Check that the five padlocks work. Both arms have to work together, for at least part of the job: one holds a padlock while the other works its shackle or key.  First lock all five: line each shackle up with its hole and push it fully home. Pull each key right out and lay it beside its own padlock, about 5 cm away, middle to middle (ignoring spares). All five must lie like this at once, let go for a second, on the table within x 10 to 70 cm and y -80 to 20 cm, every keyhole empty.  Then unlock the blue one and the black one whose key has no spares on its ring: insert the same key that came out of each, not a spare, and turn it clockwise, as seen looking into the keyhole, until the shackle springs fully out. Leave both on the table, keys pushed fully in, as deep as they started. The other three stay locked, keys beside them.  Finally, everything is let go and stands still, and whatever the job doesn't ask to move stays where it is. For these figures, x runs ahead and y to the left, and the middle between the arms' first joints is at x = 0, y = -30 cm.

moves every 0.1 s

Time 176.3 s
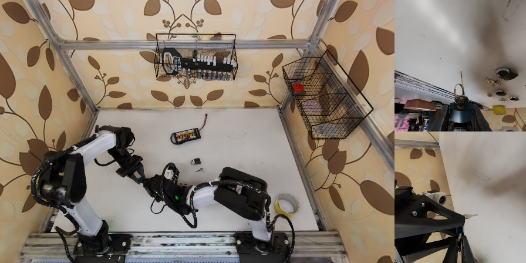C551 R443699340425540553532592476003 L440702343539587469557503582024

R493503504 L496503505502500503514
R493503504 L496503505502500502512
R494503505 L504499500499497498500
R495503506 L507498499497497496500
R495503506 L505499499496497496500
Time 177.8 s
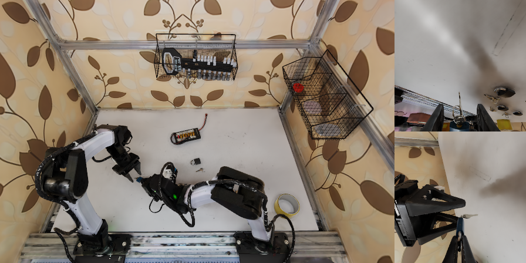C551 R441700341424540552532592476003 L432706349530592473560505580036

L506499499497498497500
L505499498497498497500
L504499497498498498500
L503498497
L501499497
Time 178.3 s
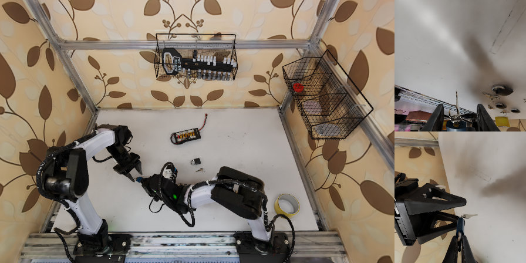C551 R441700341425540552532592476003 L433706349532590472559504580036

L501499497
L500500498
L500500498
hold
hold
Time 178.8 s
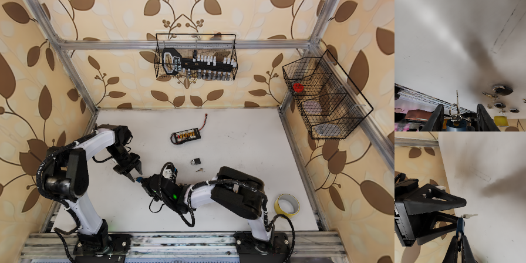C551 R441700341425540552532592476003 L433706349532590472558505581036

L498500497
L497499496501501499500
L497500496
L498499497
L498498500502501499482
L499497500502501499482
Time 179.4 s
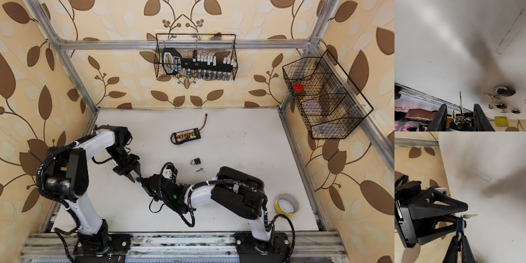C551 R441700341425540552532592476003 L433707348533590470558506581024

L499497500502501499490
L499498500
hold
hold
L501500500
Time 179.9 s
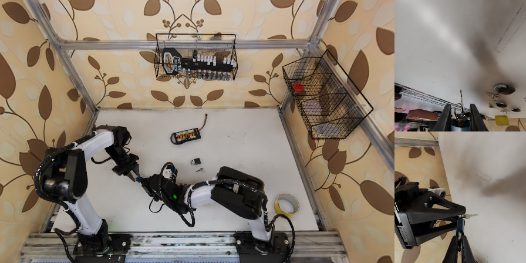C551 R441700341425540552532592476003 L433706347533590472559504581019

L502499500
L504498498
L507497496
L507497496
L506498497
L504499498
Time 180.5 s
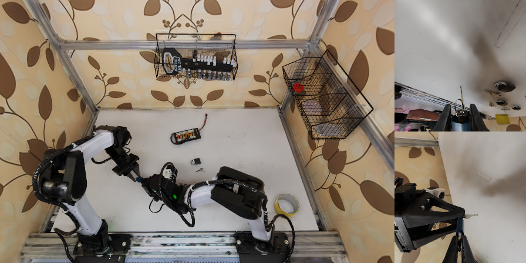C551 R441700341425540552532592476003 L434705347533590472559503580019

L503500498
L503500499499499501482
L503500499499499501482
L502500499499499501489
L502500499499499501489
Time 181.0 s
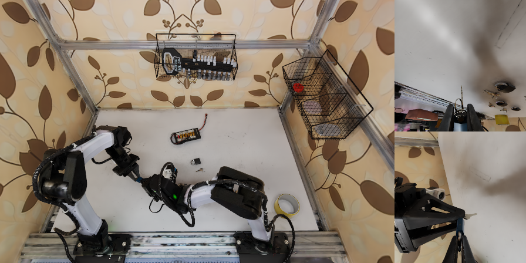C551 R441700341424540552532592476003 L434705347533590472559504581013

L502499499500500500489
L502499499
L502499499
L502499499
L502499499
L502499499
L502499499
L501499499
L501499499
L501499499
L501499499
L501499499
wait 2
L499501500
L497502502
R501499499 L492504505
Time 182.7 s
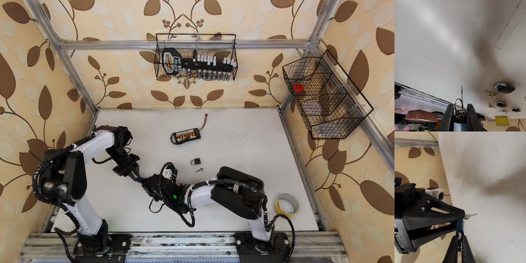C551 R441700341425540552532592476003 L434705347532591473559503581013

R503498498 L488506509
R505497496 L484508511
R507497495 L481511514
R510497495 L477514518500500503490
R512496494 L473516521501501506490
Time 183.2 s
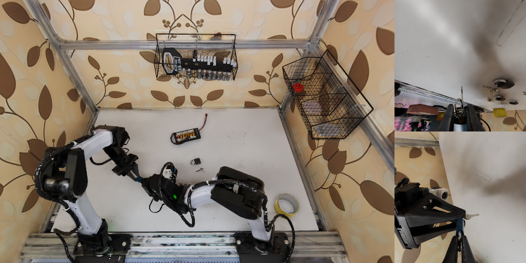C551 R441700341424540552532592476003 L434705347540586469558502581013

R512496494 L468519517506500511490
R512496494 L464521515511500516490
R510498495 L459526505517500525490
R509499497500501498498 L455529497522499533490
R507505503499502497498 L456530492523499537490
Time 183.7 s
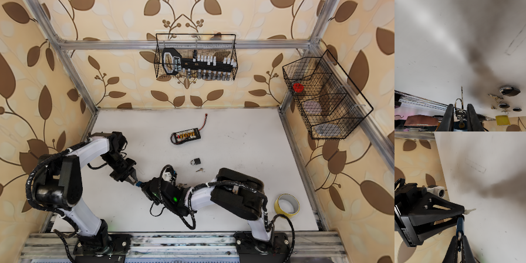C551 R441702337423542548535591476003 L430709342531593478558499581013

R506512511498504495498 L462529490520498537490
R503521512496504493498 L479526499516497527490
R499531509495502491498 L490523508514496519490
R499540507493501489498 L496522513512495513490
R501544505492500488498 L498521514510495510490
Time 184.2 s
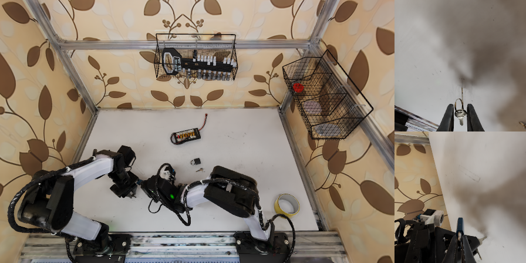C551 R439708342426546549538589474003 L429717333511598486560504580013

R502537503492500489498 L497519512509495509490
R503531500493500492498 L497519512507495509490
R504522498495500494498 L497513512507496508490
R506519498496500495498 L496509514507496507490
R506515498496500496498 L492507514506496507490
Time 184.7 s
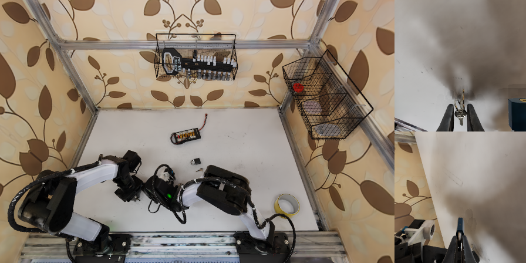C551 R438715342429552547543585471003 L432721331510599489559503581013

R505511498496500497498 L490506515506497507490
R505510498497501497498 L490505516506498507490
R505510498497501497498 L490505515506498507490
R505510498497501497498 L489505515506498507490
R505510499497501497498 L489505515506498507490
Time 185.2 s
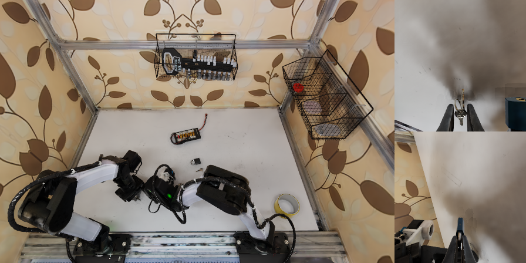C551 R438716342429553547544585471003 L432721332510599490558502581013

R505509498497501497498 L490505513505498507490
R505508499497501497498 L491504510504499506490
R503505499 L493503507503499505490
R502503500 L493503506502500504490
L494503504501500504490
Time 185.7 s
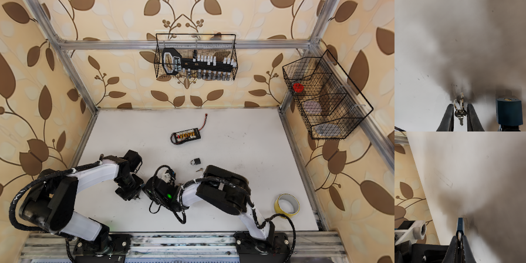C551 R440718342431556546546583468003 L431722334507599492557502582013

L495502503501500503490
L495502503501500503490
L495502502
L496502502
L496502502
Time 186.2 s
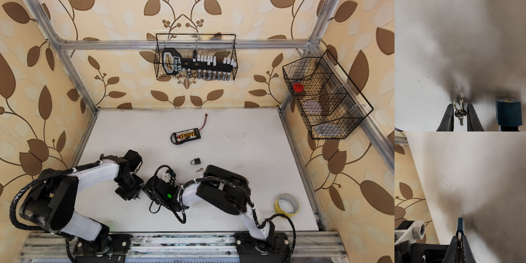C551 R440718342431556546546583468003 L431722334506600493557503582013

L496502502
L496502502
L496502501
L496502501
L496502501
L496502501
L496502501
L497502501
L497502501
R500499500501499501514 L496502501501500502525
R500499500501499501512 L496502501500500502525
R500499500501500500510 L497501500500500501519
L501499498
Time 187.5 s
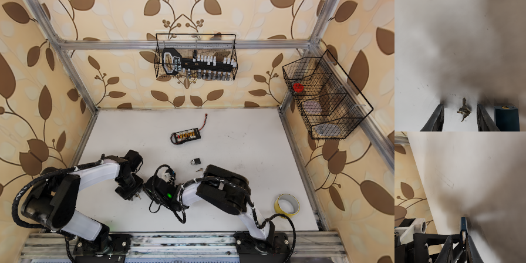C551 R440718342431556546545583468014 L429723335502600495557503582036

L503498498
L503498497
R502502498 L503498497
R504503497 L502498498
R509505495 L502497498
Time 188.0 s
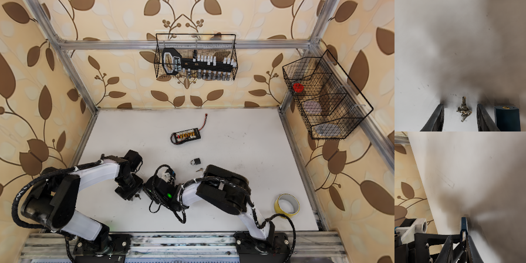C551 R439717342431555546545583468014 L429723335503600494557503582036

R514507492 L502497498
R521507487 L501492498
R524501484 L501487499
R522482483 L499474501
R522468484 L499462505499501499500
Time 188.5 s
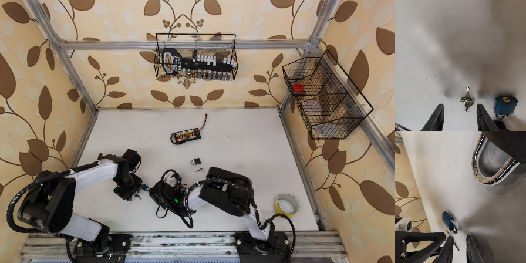C551 R447720338432557545547582468014 L429718334504600494556503583036

R516457487504498500508 L491460512495501493500
R514456488507496497508 L482466515489501488500
R506476490518488486505 L482480509488502488500
R500496491529480476500 L489491502489505489500
R492511493538474468500 L499496495492507492500
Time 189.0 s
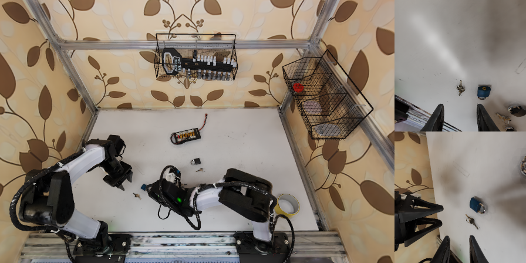C551 R447706335428552546555583491021 L423708340516598487553503585036

R484512496545470466500 L504497497495506495500
R480513497548467464500 L503497500498504497500
R480514496550466463500 L502498502499503498500
R480512496551466464500 L502499503
R480512496552466464500 L502499503
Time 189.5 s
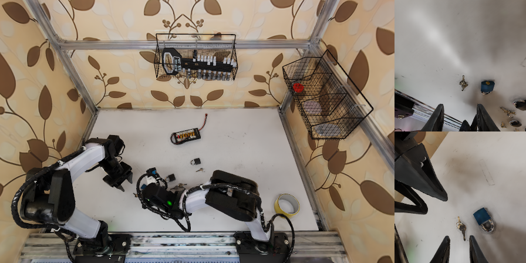C551 R439711333430553547570543556021 L424708339519597483557503582036

R484515496544471469500 L501499503
R486516497537476475500
R492513499525485485500
R495509500515492492500
R496502500508496497500
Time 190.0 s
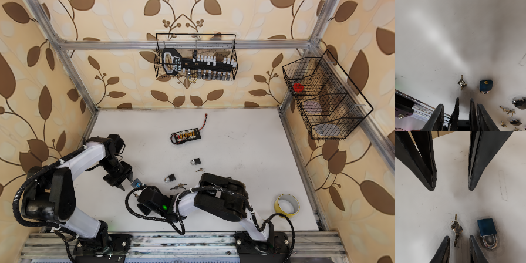C551 R436717333431554548558502581021 L424708340519597483557503582036

R497499500504499499500
R498498499
R498499499
R498499499
R498499499
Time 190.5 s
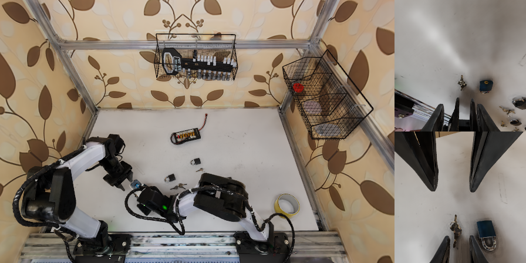C551 R436717333431553549557499582021 L424708340519597483557503582036

R498500498
R498500499
hold
hold
hold
